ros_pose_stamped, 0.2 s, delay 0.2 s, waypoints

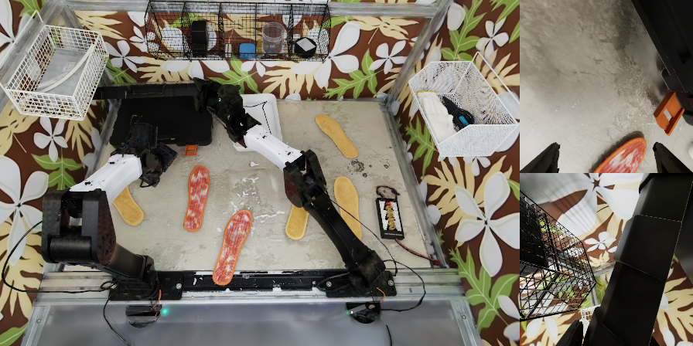R 578 189 220, 73 69 2, -28 31 -91, 40. L 360 294 81, 49 0 -87, 73 -55 41, 78. Camera -147 8 871, 52 -3 -85, -2 -100 2
right_pose: {position: {x: 0.5780, y: 0.1889, z: 0.2202}, orientation: {x: -0.570, y: 0.409, z: -0.135, w: 0.700}}
right_gripper: {position: 0.0398}
left_pose: {position: {x: 0.3600, y: 0.2945, z: 0.0806}, orientation: {x: 0.852, y: 0.460, z: 0.220, w: 0.120}}
left_gripper: {position: 0.0780}

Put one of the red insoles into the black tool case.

right_pose: {position: {x: 0.5780, y: 0.1889, z: 0.2228}, orientation: {x: -0.571, y: 0.407, z: -0.136, w: 0.700}}
right_gripper: {position: 0.0363}
left_pose: {position: {x: 0.3187, y: 0.2365, z: 0.0817}, orientation: {x: 0.960, y: 0.229, z: 0.133, w: 0.093}}
left_gripper: {position: 0.0777}
